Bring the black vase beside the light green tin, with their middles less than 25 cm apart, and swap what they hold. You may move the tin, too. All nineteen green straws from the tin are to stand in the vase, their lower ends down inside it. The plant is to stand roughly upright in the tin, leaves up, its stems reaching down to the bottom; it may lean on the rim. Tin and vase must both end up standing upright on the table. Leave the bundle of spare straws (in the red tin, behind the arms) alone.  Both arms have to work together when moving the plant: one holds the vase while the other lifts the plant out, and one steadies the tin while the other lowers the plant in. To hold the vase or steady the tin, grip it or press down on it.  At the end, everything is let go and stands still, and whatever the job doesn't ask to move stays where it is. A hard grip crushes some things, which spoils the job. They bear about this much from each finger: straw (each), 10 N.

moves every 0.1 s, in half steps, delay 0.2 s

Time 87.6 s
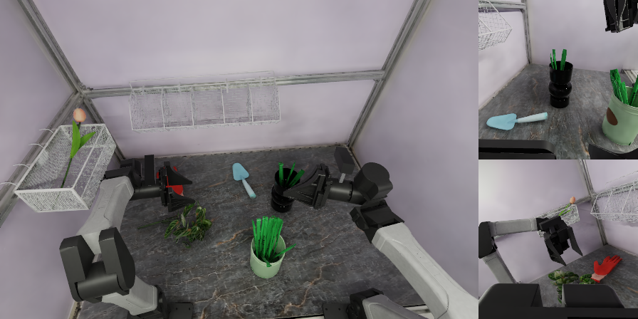C549 R526630334402498518516536592001 L458663351595513528528499404074

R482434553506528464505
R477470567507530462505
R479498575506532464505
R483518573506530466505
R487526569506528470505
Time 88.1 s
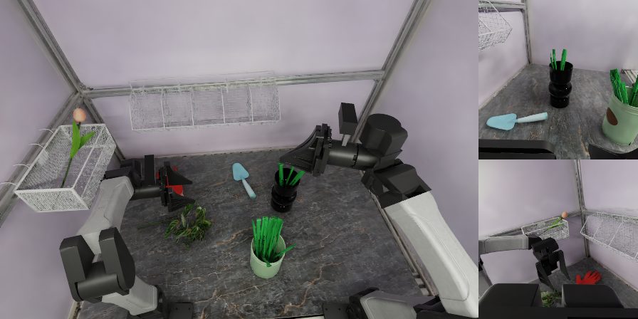C549 R519608344405508529530520593001 L458663351595513528528499404074

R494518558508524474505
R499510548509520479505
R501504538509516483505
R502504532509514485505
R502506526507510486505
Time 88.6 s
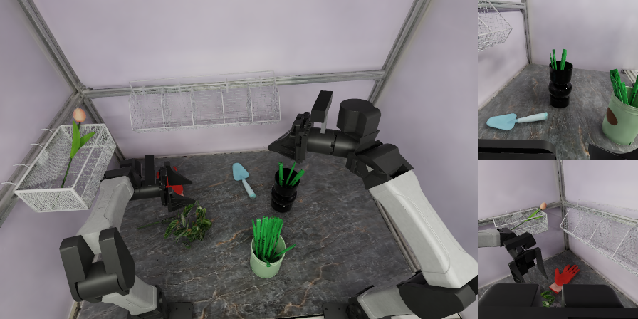C549 R515610353409518539541513590001 L458663351595513528528499404074

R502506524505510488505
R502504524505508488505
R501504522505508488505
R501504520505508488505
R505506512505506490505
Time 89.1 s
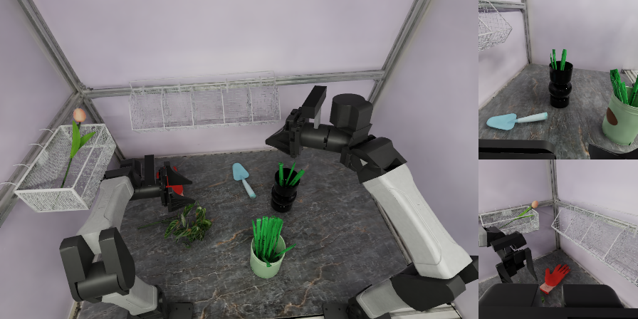C549 R514609358412520543545508589001 L458663351595513528528499404074

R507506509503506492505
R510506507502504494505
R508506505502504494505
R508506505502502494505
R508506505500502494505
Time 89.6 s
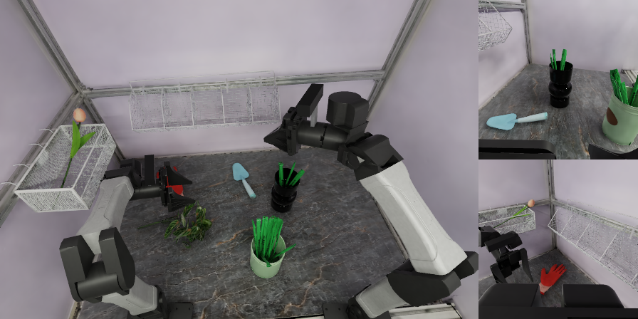C549 R513609359413521545547506588001 L458663351595513528528499404074

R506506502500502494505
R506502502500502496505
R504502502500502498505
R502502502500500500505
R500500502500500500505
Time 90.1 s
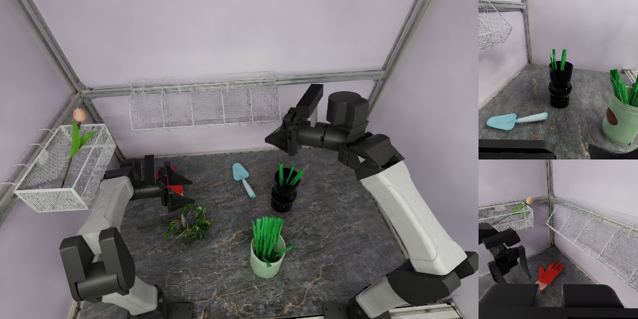C549 R514610359414523546548504588001 L458663351595513528528499404074

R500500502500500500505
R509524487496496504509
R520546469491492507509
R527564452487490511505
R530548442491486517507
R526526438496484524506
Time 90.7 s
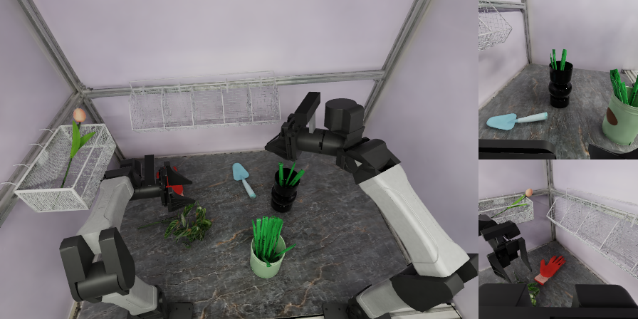C549 R516622357415529543548510587010 L458663351595513528528499404074

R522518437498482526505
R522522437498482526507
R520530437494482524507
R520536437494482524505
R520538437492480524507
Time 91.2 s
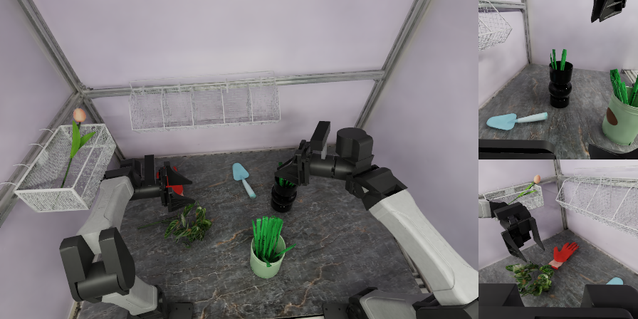C549 R523633348411526537542520588021 L458663351595513528528499404074

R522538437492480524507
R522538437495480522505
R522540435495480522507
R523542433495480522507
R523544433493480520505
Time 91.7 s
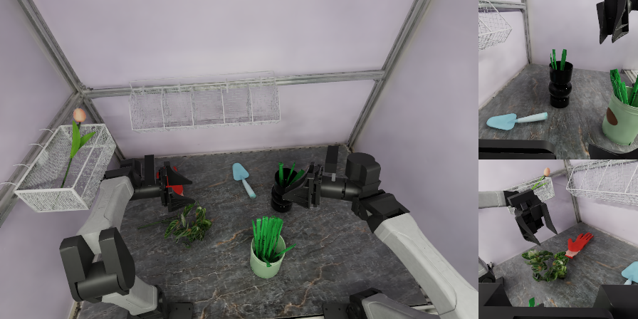C549 R529647337406521528533533588032 L458663351595513528528499404074

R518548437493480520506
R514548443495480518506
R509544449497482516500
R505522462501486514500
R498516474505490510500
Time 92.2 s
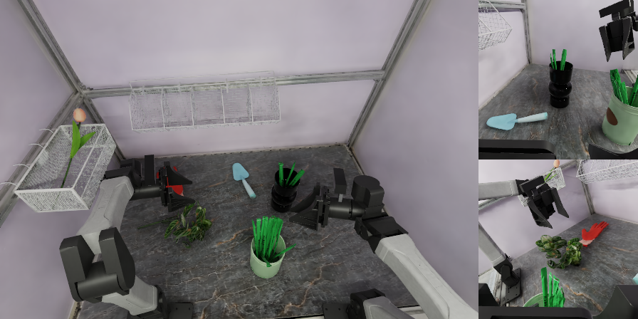C549 R533661328403515519524544587043 L458663351595513528528499404074

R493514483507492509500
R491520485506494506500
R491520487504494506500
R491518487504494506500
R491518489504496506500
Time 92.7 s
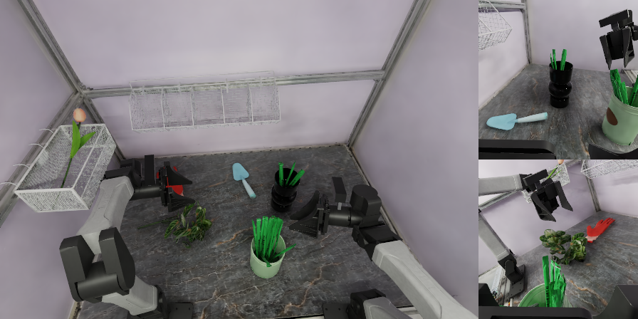C549 R533665326402512517521544587043 L458663351595513528528499404074

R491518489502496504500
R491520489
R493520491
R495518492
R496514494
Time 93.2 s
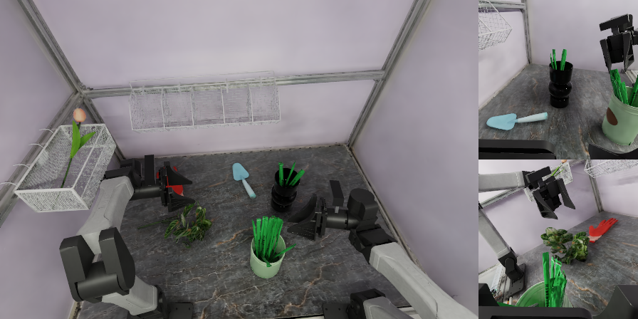C549 R532668325402511516519542589043 L458663351595513528528499404074

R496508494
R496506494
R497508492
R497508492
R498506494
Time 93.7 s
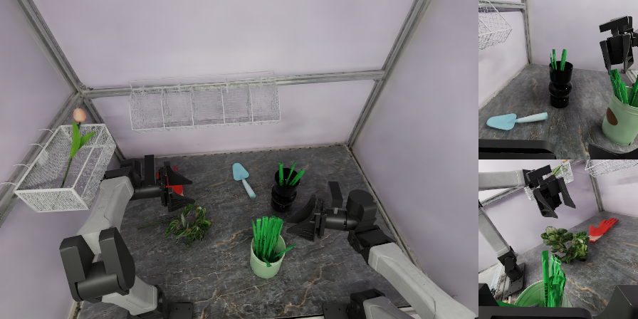C549 R531669325402510515518542589043 L458663351595513528528499404074

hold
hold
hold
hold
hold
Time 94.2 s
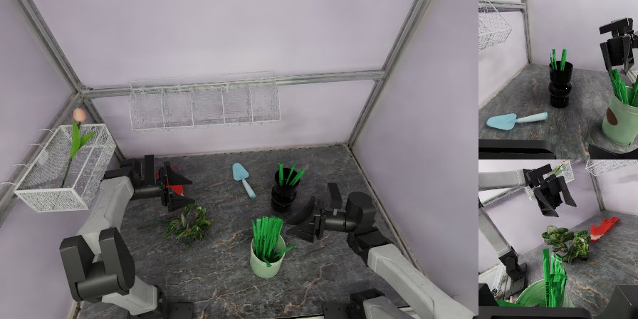C549 R531670325402510515518543588043 L458663351595513528528499404074

R484506501
R470512504
R459514507
R461512515
R465506520
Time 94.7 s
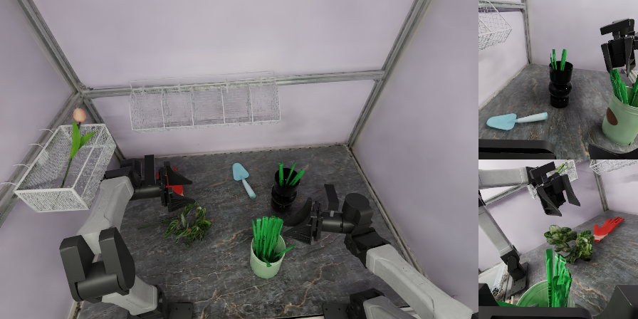C549 R527671323401510512515543589043 L458663351595513528528499404074

R469502520
R475500520
R485498519
R487496517
R485494515
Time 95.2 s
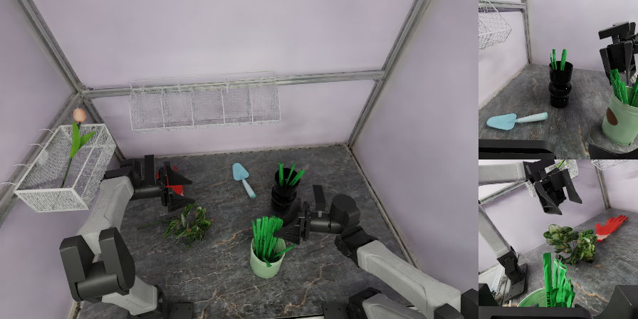C549 R521673324401510513516543589043 L458663351595513528528499404074

R481496515
R479494515
R483492517
R487488515
R493486516
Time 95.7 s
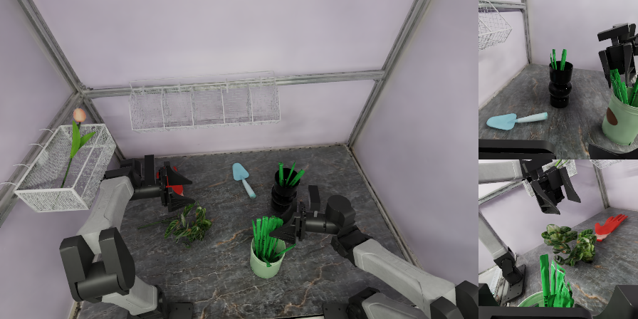C549 R518674325402511513517544588043 L458663351595513528528499404074

R493484516
R495486514
R495486514
R495486510
R497488508
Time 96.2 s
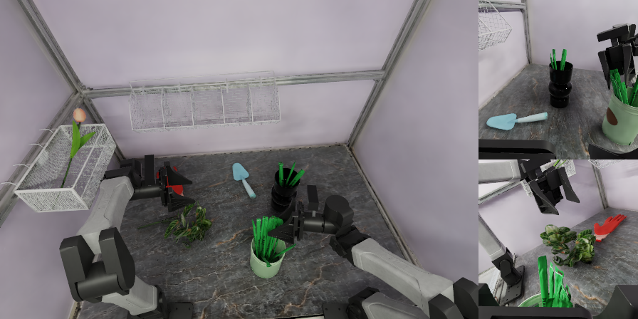C549 R518674326402511514518544588043 L458663351595513528528499404074

R498494504
hold
hold
hold
R500500500500500500469
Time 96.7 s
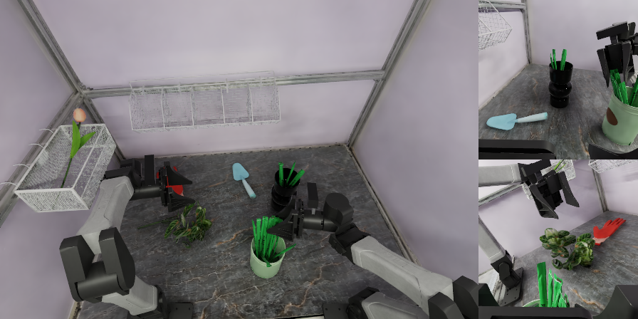C549 R517672327402510515518543589043 L458663351595513528528499404074

R500500500500500500469
R500500500500500500482
R500504498
R502510496
R502510496
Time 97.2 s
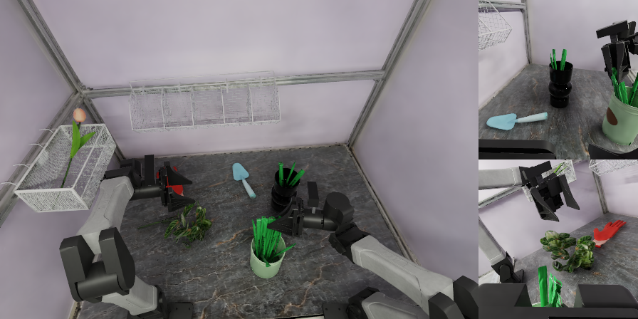C549 R517671327402509515518543589011 L458663351595513528528499404074

R502510496
R502510496
R502510496
R502510496
R502510496
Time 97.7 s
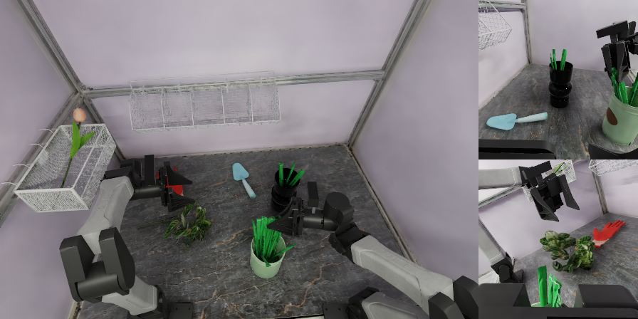C549 R517671327402509515518542589012 L458663351595513528528499404074

R500510496
R500510496
R500508496
R500508496
R500506496
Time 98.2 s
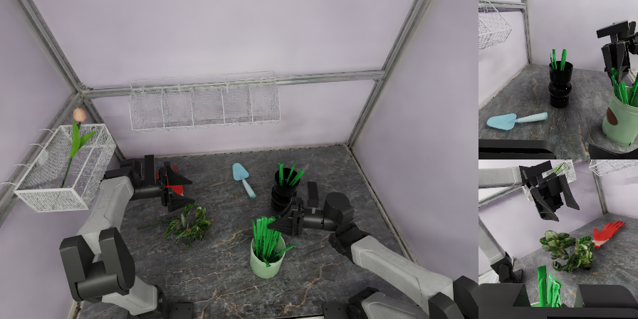C549 R517671327402509515518542589012 L458663351595513528528499404074

R500506496
R500504498
R500504498
hold
R500500500498500500508
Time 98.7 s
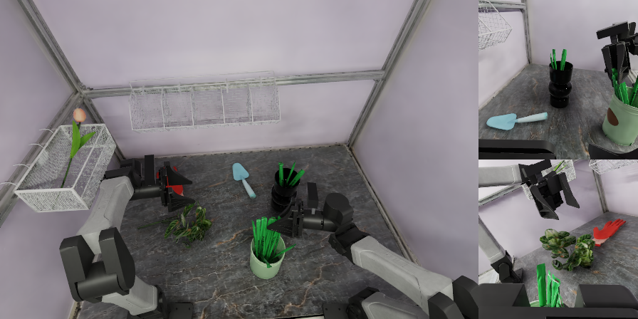C549 R517672327402510515518542589012 L458663351595513528528499404074

R500500500498500500508
R500498502500500502493
R500492504502500502488
R500492504
R500492506
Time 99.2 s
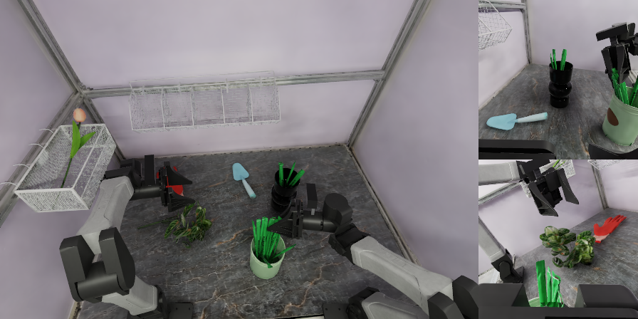C549 R517673326402511514518545588012 L458663351595513528528499404074

R500492506
R500492506
R500492506
R500492506
R500492504
R500492504
R500494504
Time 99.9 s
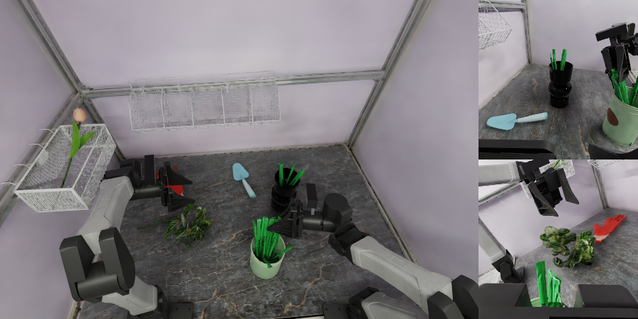C549 R517673326402511514518545588011 L458663351595513528528499404074

R500494504
R498494502
R498496502
R500496502
R500496502
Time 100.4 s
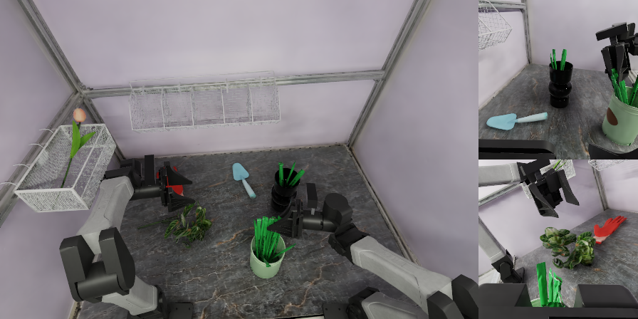C549 R517673326402510514518544588011 L458663351595513528528499404074

R500496500
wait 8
R503472508
R507450515
R511424519
R517416515498498498500
R519410509494498496500
R522410507490496495500
